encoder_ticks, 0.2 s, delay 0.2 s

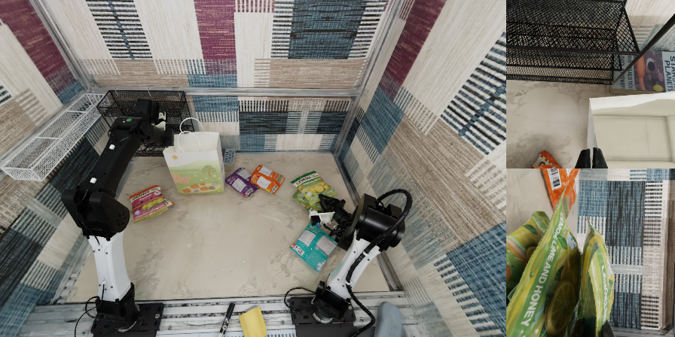R joints -34 114 28 78 -61 -98, 377 -382 93, 89 46 -9, 8 3 100, 11. L joints -8 121 133 -61 -5 -7, 542 243 270, 65 0 -76, 1 -100 1, 3. Camera -109 -69 807, 68 -3 -73, -4 -100 1
1666,3348,2362,2937,1352,937,11,1955,3426,3566,1352,1988,1966,3

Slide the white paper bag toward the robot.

1664,3336,2363,2925,1350,933,30,1974,3421,3617,1290,2084,2085,2
